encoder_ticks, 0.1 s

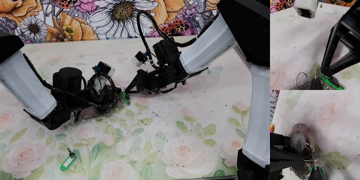R joints 23 110 51 10 -43 22, 337 -37 39, 17 81 -56, 40 -58 -72, 1. L joints -35 117 34 63 19 6, 336 3 41, 55 -77 -33, -81 -58 1, 2. Camera -137 -39 512, 71 -3 -71, -6 -100 -2
2306,3304,2624,2161,1558,2298,1,1649,3374,2434,2764,2264,2113,2

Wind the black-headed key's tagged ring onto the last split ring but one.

2306,3308,2627,2155,1553,2292,0,1648,3376,2434,2759,2263,2112,0
